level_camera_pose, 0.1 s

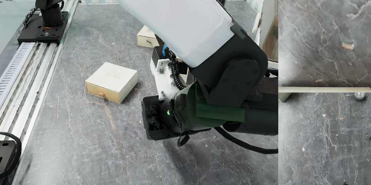R 39 340 325, -21 78 59, 96 6 26, 25. L 107 366 623, -2 100 1, 97 2 -23, 79. Camera 388, 0 64 77, 100 1 0
R510585331479578559596506526025 L527591406498600501597502477079

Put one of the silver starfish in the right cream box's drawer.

R516583336490577563599501514026 L527591406498600501597502477077
